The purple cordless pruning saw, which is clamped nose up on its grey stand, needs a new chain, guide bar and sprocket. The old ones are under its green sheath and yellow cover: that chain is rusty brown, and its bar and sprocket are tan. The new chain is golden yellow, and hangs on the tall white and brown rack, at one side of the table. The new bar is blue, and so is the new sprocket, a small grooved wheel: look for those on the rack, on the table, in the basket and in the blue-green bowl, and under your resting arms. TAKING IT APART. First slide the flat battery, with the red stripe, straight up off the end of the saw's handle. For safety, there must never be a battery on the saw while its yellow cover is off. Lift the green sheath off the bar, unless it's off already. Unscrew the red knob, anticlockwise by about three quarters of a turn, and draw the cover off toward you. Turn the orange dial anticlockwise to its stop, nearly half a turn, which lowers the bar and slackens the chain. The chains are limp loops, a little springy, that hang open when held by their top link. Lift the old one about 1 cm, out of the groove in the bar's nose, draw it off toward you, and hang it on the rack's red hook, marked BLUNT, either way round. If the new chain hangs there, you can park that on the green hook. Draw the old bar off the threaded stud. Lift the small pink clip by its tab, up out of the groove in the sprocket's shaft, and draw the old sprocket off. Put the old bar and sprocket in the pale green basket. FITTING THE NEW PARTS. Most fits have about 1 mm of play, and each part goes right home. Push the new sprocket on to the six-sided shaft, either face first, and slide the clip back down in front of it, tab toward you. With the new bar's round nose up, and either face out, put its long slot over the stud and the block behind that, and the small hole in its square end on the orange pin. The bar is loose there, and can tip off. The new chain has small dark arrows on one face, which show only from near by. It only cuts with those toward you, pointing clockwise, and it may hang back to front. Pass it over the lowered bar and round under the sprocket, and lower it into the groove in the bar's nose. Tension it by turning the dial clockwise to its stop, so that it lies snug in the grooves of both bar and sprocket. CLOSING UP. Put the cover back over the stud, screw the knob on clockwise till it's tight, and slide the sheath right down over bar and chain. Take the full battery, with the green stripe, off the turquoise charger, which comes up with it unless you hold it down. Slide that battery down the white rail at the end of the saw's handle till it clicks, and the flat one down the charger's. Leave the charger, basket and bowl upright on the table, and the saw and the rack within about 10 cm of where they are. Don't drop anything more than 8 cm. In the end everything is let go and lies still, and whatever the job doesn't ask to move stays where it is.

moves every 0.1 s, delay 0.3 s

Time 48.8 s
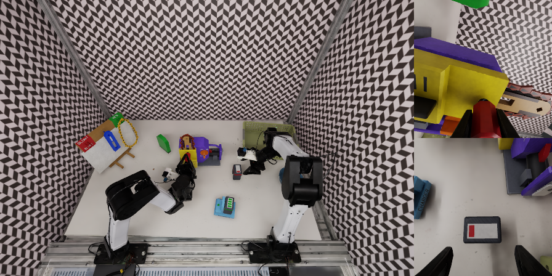C551 R546700363440580501499498600074 L478688370495503600470405501026

R495495502503506499460 L500500492
R489490504506512499460 L500500483
R479482506512523499471 L481515479489505505490
R468471511518531498492 L460528481480509510490
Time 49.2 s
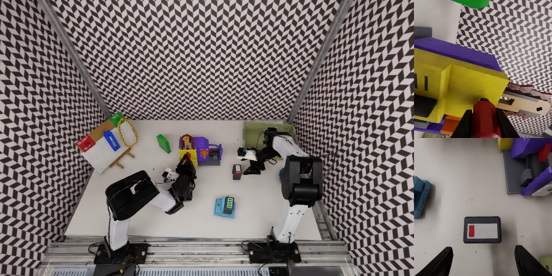C551 R546700363440580501500499600065 L479688370495503600470405501026

R459469517523538500495 L445537487471512513490
R455472524526543503500 L442544493466514515490
R452482527526546508500 L452553494460516518490
R450486529527549512500 L460559490455517521490
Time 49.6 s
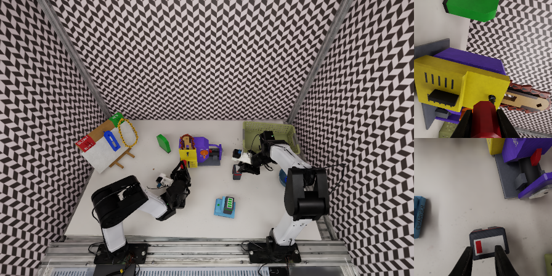C551 R541699360442580512514495599027 L474691363499511599476404511026

R447486530527550518500 L474554488451515519490
R445482529529552522500 L484545489449512516490
R444479528529553527500 L494532491449508511490
R445482524528554530500 L495529488448504508490
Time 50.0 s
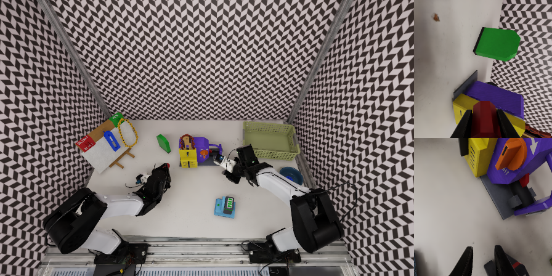C551 R520701357453576546547477585027 L451700362501546589492412546026

R449482518526555532500 L492534483445501506490
R450477516526555535500 L490535477443498504490
R455469523526551535500 L488535475443497502490
R464471525524546534500 L487532473444496500490
